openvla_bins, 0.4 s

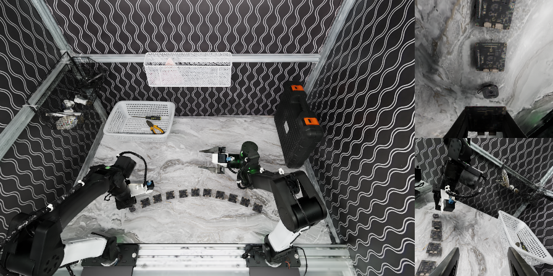R -20 84 774, -100 -5 3, 6 -98 18, 56. L -321 265 824, -1 60 80, 41 73 -55, 37. Camera 879, 0 -63 -78

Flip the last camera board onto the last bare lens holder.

128 128 128 128 128 128 156 128 128 129 129 129 128 88
